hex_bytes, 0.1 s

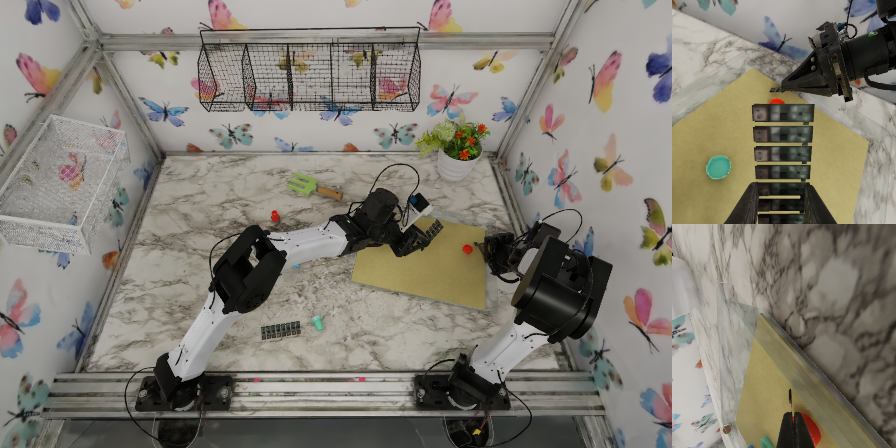R 402 840 504, -19 68 71, 15 73 -66, 1. L 215 765 480, 87 47 14, 29 -26 -92, 31. Camera 878, 0 82 57, 100 0 0

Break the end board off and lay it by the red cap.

8057FE804800800800FFF800800800800800800C86
